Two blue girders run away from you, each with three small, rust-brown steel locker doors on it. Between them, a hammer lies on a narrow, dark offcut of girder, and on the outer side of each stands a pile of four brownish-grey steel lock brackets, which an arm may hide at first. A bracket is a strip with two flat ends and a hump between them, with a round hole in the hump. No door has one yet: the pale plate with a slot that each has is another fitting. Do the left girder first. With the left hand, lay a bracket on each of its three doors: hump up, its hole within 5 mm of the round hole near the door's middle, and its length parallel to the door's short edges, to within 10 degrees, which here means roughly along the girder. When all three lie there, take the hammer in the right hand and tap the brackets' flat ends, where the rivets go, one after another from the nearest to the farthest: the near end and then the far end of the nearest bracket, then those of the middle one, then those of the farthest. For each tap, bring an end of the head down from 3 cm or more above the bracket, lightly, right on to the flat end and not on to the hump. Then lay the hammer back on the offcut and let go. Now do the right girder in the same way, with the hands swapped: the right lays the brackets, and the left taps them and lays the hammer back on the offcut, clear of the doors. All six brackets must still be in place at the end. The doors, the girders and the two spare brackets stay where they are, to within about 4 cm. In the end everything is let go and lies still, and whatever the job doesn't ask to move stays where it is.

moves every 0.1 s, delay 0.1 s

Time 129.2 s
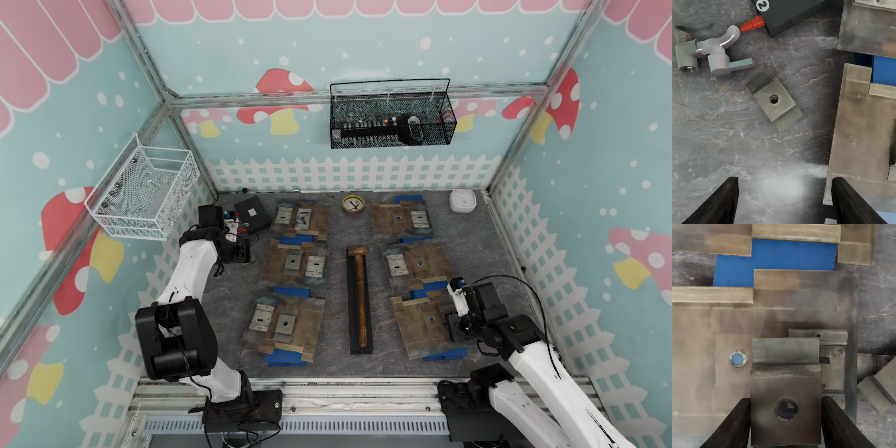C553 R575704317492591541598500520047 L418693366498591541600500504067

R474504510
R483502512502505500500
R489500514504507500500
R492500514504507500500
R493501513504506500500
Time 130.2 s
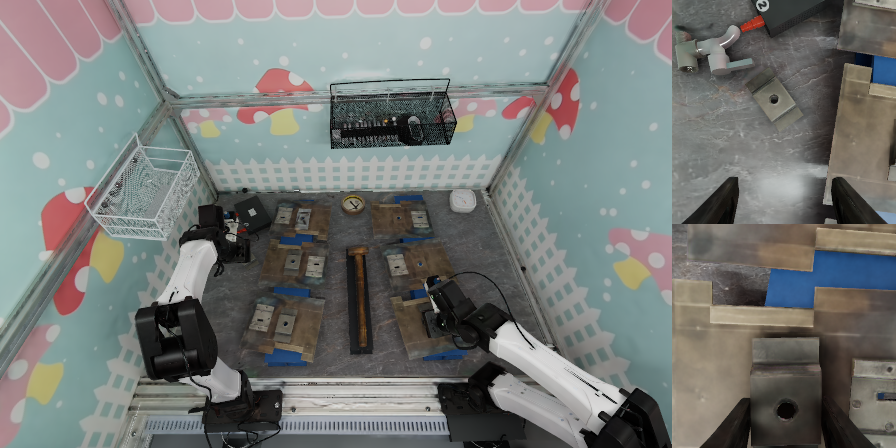C553 R562709321490592539597502523047 L418693366498591541600500504067

R504508503501503498500
R504505503501503498500
R504502502501503498500
R505502502501502498500
R505503501500502497500
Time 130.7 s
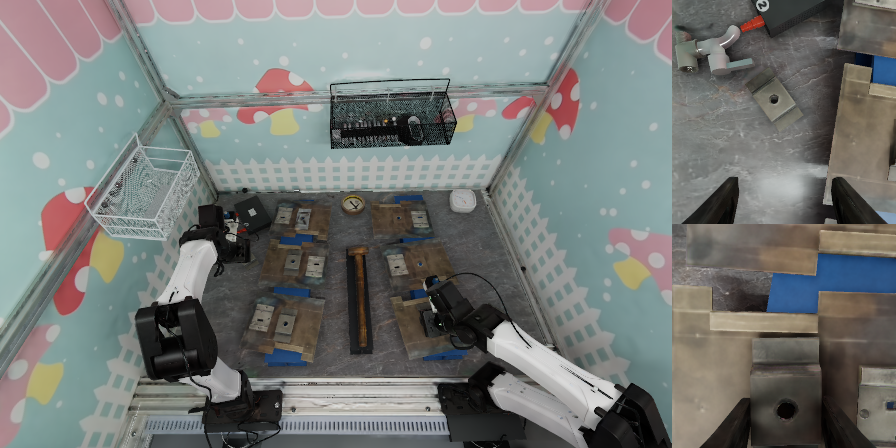C553 R561710321489591540598502522047 L418693366498591541600500504067

R505503501500502497500
R505502501500502497500
R504501500
R503501500
hold
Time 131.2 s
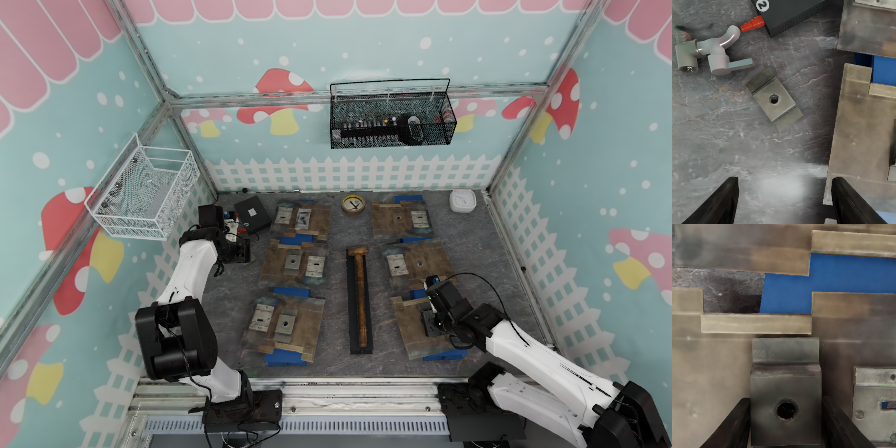C553 R562710322492591540598500520047 L418693366498591541600500504067

hold
hold
hold
R500500499500500500520
R500500499500500501520
R500500499500500500513
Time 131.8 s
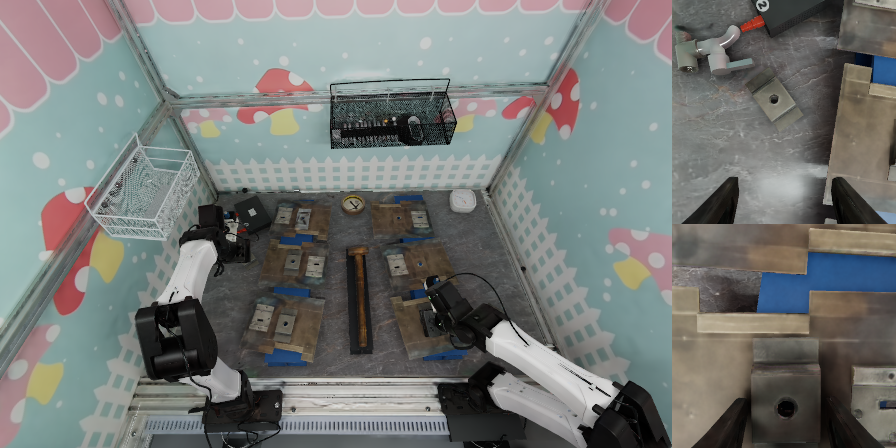C553 R562711322493591540598499520060 L418693366498591541600500504067

hold
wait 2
R500483500
R500467500
R512460501500507500500
R526463502500514500500
